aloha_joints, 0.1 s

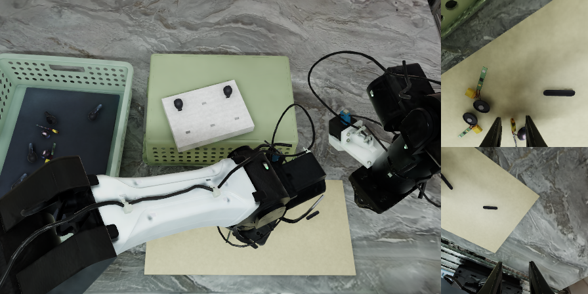R joints 12 77 58 -70 1 -21, 207 -263 117, -1 0 -100, 54 -84 0, 30. L joints -65 124 91 -53 -9 -34, 201 -67 22, 17 1 -99, -51 -86 -9, 26. Camera 4 9 712, 43 -6 -90, -3 -100 6
[-1.137, 2.163, 1.581, -0.918, -0.156, -0.594, 0.28, 0.203, 1.348, 1.005, -1.229, 0.011, -0.361, 0.32]

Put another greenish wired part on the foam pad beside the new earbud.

[-1.131, 2.166, 1.565, -0.909, -0.151, -0.579, 0.00, 0.203, 1.348, 1.005, -1.229, 0.011, -0.361, 0.32]
